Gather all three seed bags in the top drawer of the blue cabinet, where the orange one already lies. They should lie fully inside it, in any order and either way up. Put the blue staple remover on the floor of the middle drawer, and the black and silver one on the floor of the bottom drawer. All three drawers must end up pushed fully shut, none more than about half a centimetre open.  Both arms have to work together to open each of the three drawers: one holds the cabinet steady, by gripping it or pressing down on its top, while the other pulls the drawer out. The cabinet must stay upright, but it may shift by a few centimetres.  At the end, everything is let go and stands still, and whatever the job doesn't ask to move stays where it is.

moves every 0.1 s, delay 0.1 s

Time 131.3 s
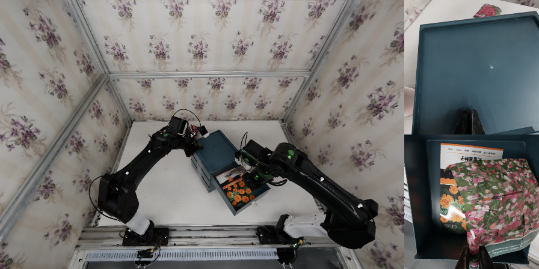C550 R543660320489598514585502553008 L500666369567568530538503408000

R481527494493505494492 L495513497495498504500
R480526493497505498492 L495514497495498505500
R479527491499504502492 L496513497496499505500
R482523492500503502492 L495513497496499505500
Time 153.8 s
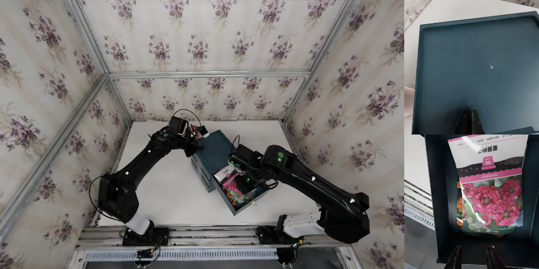C550 R536659317486598514586505551024 L500666369567568530538503408000

L495513497496498505500
R505501497501502500500 L496514497496499505500
R510502494502503499500 L495514497496499504500
R520504485505503499510 L495514497495498504500
R527509477505503499510 L495514497495498504500
R530511472506504500513 L496514497496499505500
R531511473506505503508 L496513497496499505500
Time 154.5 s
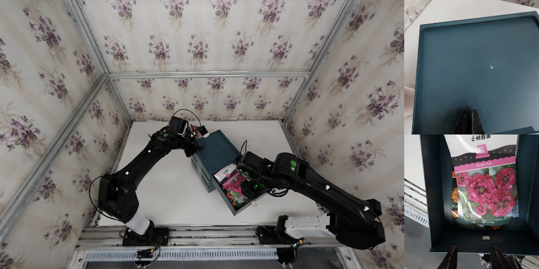C550 R542658312485597519586504551035 L500666369567568530538503408000

R529514474505505504511 L495514497495498504500
R528517475504504504507 L495513497495498504500
R518523484501503497500 L495513497496498504500
R509529493498502489500 L496513497496499505500
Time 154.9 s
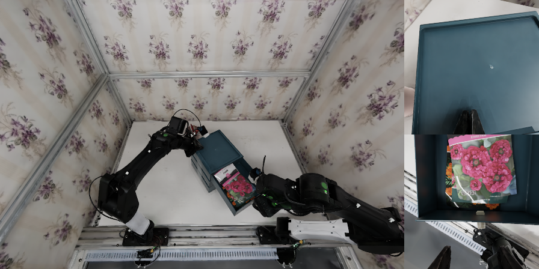C550 R552660302477594525585507552047 L500666369567568530538503408000

R500534502496503484500 L495513497496499505500
R496537504495502481500 L495514497495498504500
R497531503497502486500 L495514497495498504500
R499525503498502492500 L495513497496498505500
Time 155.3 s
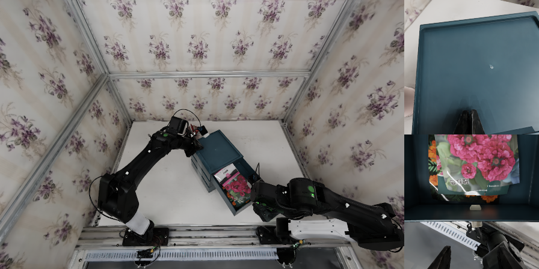C550 R553669301491597522586497551047 L500666369567568530538503408000

R495516507501500498500 L496513497496499505500
R490509512502499501500 L495513497496498504500
R482505522504498503500 L495513497495498504500
R477504531506497503500 L495514497495498505500
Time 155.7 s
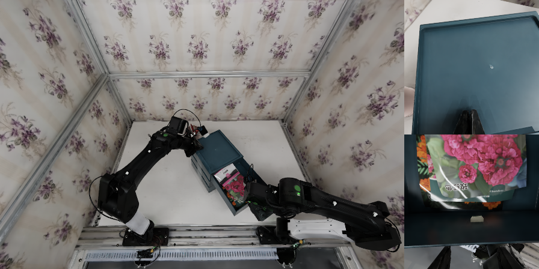C550 R552673303494597522586495550047 L500666369567568530538503408000

R474504537507497503500 L495513497496498505500
R471503541508497503500 L495513497496498505500
R468501544510497505500 L495514497495498504500
R467498546511497507500 L495514497495498504500
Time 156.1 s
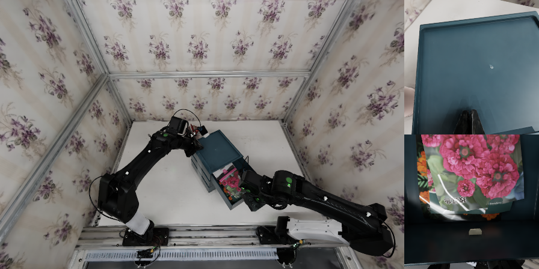C550 R547674312492596525587494549047 L500666369567568530538503408000

R466497547512497508500 L495514497495498505500
R466495547513497508500 L496513497496499505500
R466495548514497508500 L495513497496499504500
R466495548514498508500 L495513497496498504500
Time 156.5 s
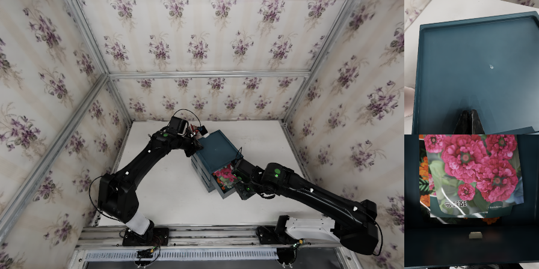C550 R540674324488594533587494550047 L500666369567568530538503408000

R466494549514498509500 L495513497495498504500
R466494549514498509500 L496514497495499505500
R469495545513499508500 L495513497496498505500
R473496541511499506500 L495514497495498504500
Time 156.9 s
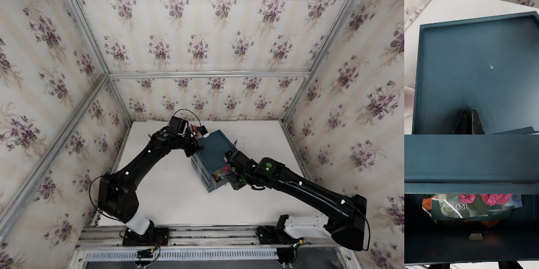C550 R533675336483589541586494550047 L500666369567568530538503408000

R478497533509499505500 L495514497496498504500
R482498527507499504500 L495514497496498504500
R487498520506500503500 L495514497496499505500
R490499516504500502500 L495514497496499505500
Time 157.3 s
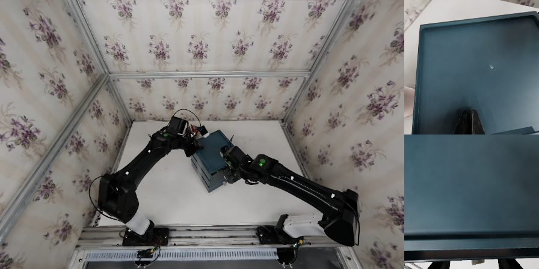C550 R529675343480587546586493550047 L500666369567568530538503408000

R492499513503500502500 L495514497495498504500
R493499511503500502500 L495513497495498504500
R492499510503500502500 L495513497496498504500
R492499509503500502500 L496514497496499505500
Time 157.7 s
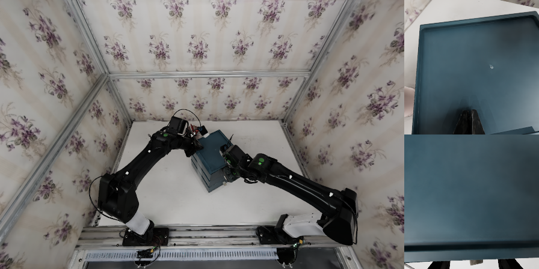C550 R529675345480586547586493550047 L500666369567568530538503408000

R492499509503500502500 L496513497496499505500
R493499508 L495513497495498504500
R497497504504501502500 L494498496495498504514
R499495501505501503500 L492484495496498505506
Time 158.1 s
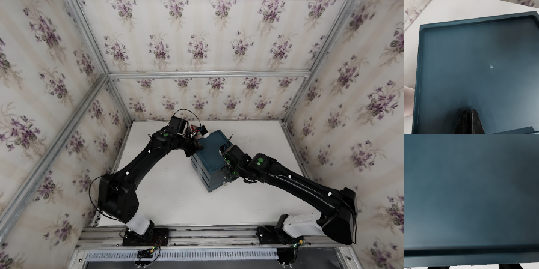C550 R528675345480586547586493550047 L500666369567568529538502408001

R500494499506501503500 L492477495496498504500
R508492490508502504507 L491472495499499502510
R515489482510502505507 L492469494501500499516
R515490480508502505500 L495468498505501497510
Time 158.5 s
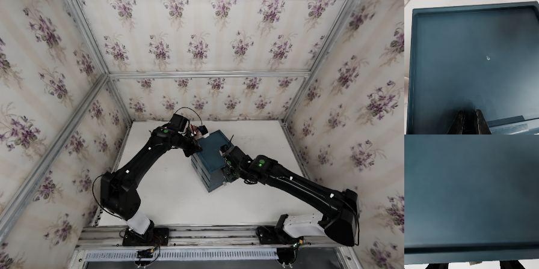C550 R529674345478583551586492550051 L498666367561576524540497408013

R516495477505502503505 L495466501507501496517
R515501479503502501505 L495464502508501495516
R516507478 L495463502508500495509
R516506480500502500500 L495463504509500495500
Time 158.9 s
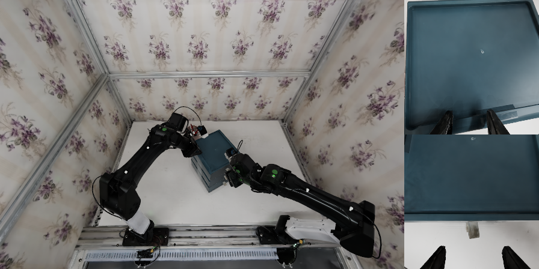C550 R531669340474577558587492549057 L496665365559578521539494408034

R515506483 L498463504510501494500
R514509484499501498500 L499460504511501493516
R512510484 L500458504512501493516
R511511483498500498500 L499456504513501493509
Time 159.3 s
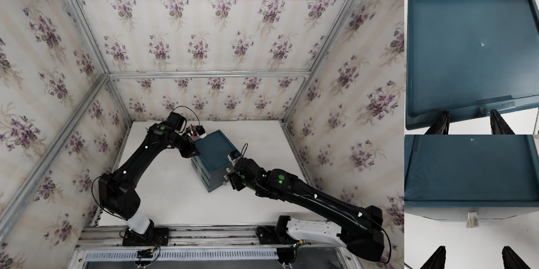C550 R533667337471574561587493549057 L493664364558579519540492409045

R511510483 L499455505513501493500
R512510484498500498500 L500452505514502492500
R511510487497500498500 L503451507516502491500
R511512489497501497500 L505454508516502491500
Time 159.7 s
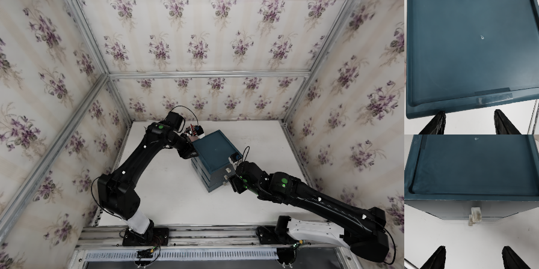C550 R533667334469572562586494550057 L491664363556581518541491409049

R511513491497501496500 L506456507516502491500
R511513491496501496500 L506455508516502490500
R510513491496501496500 L507455508516502490500
R510513491496501496500 L507455508516502490500
